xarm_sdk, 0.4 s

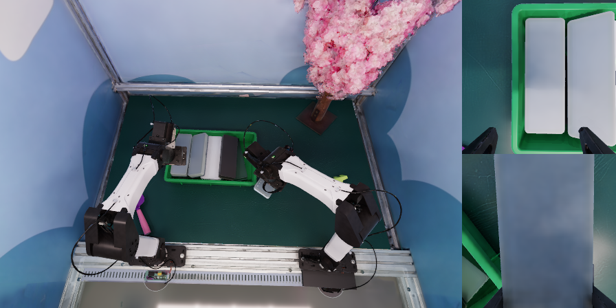R 276 -109 115, 28 -18 -94, -58 -81 -1, 68. L 342 269 145, 44 1 -90, 0 -100 -1, 77. Camera -88 38 989, 46 1 -89, 3 -100 0
right.set_servo_cartesian([276.1, -108.6, 115.4, -179.3, -19.3, -35.7])
right.set_gripper_position(630)
left.set_servo_cartesian([341.6, 269.1, 144.7, -179.1, -26.1, -0.6])
left.set_gripper_position(716)

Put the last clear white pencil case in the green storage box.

right.set_servo_cartesian([315.0, -58.7, 133.0, -179.6, -20.1, -19.8])
right.set_gripper_position(252)
left.set_servo_cartesian([314.8, 289.9, 166.9, -179.8, -30.1, -0.5])
left.set_gripper_position(782)
